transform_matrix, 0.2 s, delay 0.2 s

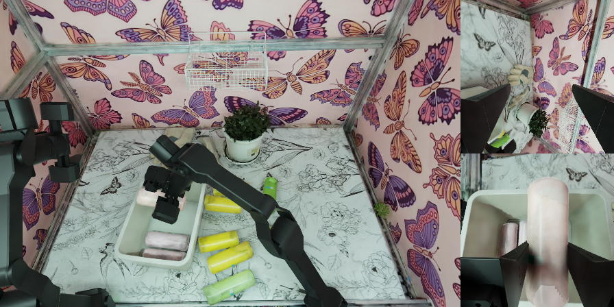R 273 139 194, 3 50 -87, 99 -14 -4, 38. L 357 340 375, 78 -2 -62, 62 -3 78, 86. Camera -121 -52 883, 63 0 -77, -2 -100 -1
right matrix: 0.141 0.989 0.033 0.273 0.858 -0.139 0.495 0.139 0.495 -0.041 -0.868 0.194; gripper: 0.038
left matrix: 0.031 0.620 0.784 0.357 0.999 -0.029 -0.017 0.340 0.013 0.784 -0.621 0.375; gripper: 0.086

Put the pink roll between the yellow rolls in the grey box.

right matrix: 0.152 0.988 0.012 0.273 0.874 -0.141 0.464 0.139 0.461 -0.060 -0.886 0.172; gripper: 0.033
left matrix: 0.032 0.620 0.784 0.357 0.999 -0.030 -0.017 0.340 0.013 0.784 -0.621 0.375
